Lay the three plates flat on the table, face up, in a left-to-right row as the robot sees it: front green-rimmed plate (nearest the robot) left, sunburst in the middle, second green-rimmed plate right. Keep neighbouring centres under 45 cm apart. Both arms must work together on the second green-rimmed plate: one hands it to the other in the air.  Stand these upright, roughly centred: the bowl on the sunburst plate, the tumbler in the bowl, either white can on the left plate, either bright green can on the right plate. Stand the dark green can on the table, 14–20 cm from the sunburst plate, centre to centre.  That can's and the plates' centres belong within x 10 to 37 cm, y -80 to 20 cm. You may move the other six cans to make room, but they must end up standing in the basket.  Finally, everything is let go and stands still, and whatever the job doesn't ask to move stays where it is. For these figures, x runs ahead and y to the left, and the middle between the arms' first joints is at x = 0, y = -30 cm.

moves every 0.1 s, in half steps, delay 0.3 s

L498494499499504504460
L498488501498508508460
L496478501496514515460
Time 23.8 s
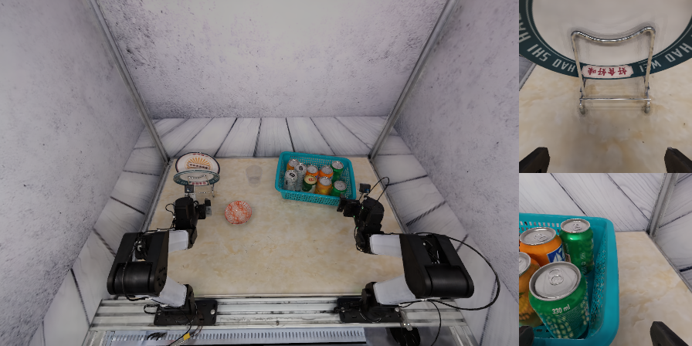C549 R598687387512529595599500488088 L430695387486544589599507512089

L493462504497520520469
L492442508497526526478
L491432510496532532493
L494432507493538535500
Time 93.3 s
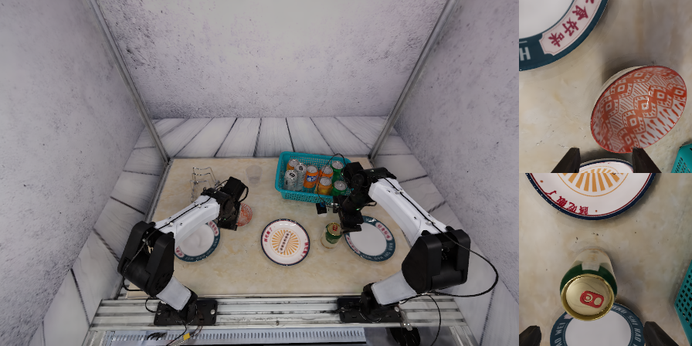C549 R573680354482598501503499600077 L473698363505596527519472594039

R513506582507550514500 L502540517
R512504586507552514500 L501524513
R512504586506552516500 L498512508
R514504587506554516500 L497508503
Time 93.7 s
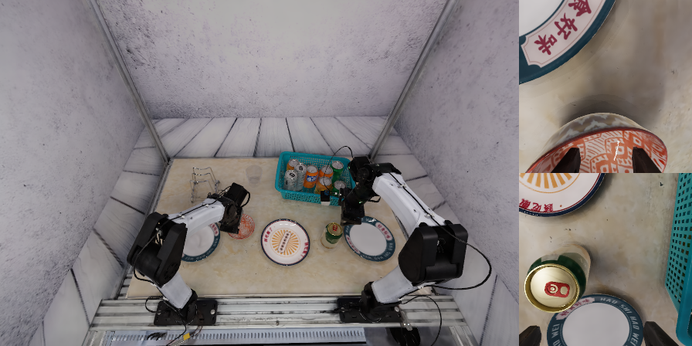C549 R578680363481598508526497597077 L474707365504596527519473594039

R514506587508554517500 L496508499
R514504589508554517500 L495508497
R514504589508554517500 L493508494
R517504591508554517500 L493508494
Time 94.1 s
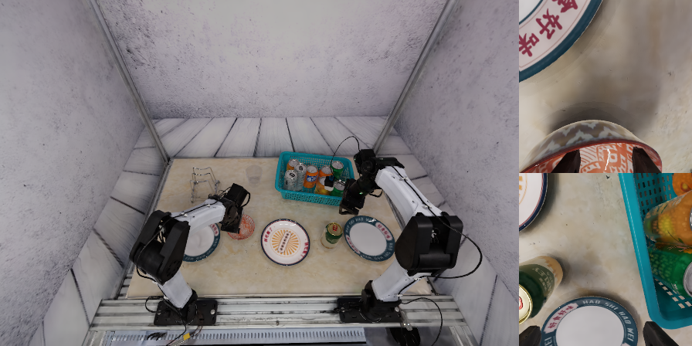C549 R581679373480597515547496588077 L474708366505596529519471594039

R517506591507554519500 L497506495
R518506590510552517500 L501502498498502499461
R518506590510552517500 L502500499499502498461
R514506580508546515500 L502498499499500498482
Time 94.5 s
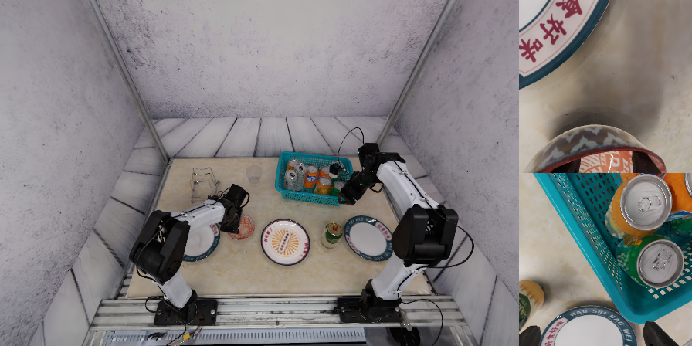C549 R586678384480595524571497571077 L473709366505596528519471594039

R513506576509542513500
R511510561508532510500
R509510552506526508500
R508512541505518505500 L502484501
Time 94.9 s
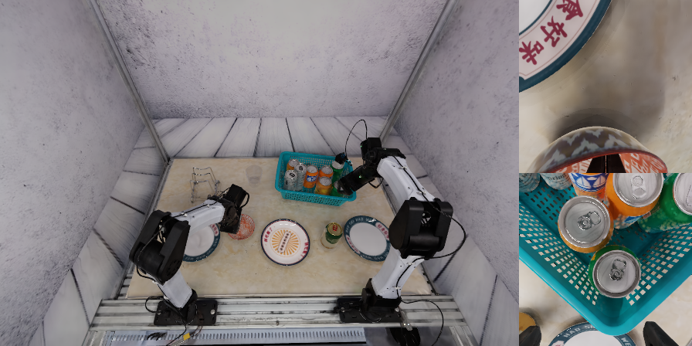C549 R589677394481593531585499553077 L473709366505596528519471594000

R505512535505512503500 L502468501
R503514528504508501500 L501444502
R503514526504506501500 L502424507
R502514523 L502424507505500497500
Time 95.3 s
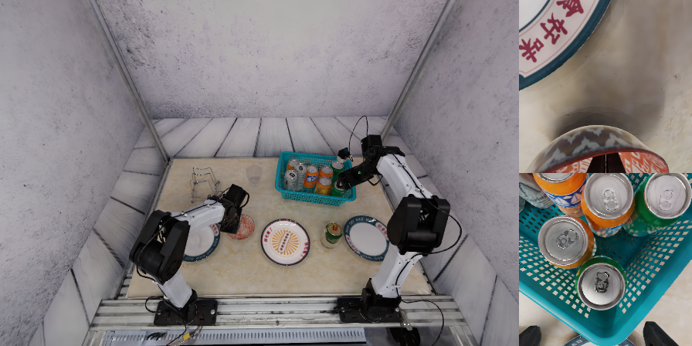C549 R590677397482592534590501545077 L473709365505596527519473594000

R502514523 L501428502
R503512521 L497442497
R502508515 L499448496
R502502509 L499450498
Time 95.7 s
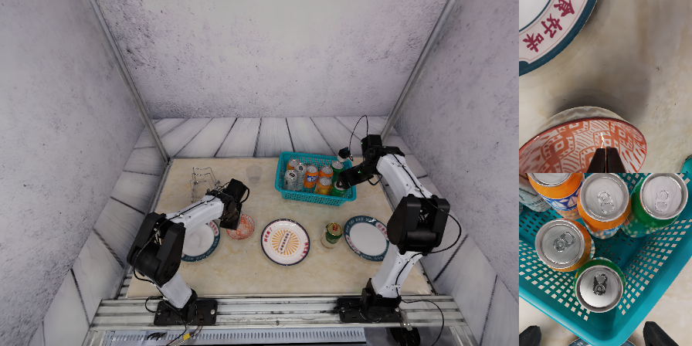C549 R590678399482592535590502543077 L474701366506596528519472594000

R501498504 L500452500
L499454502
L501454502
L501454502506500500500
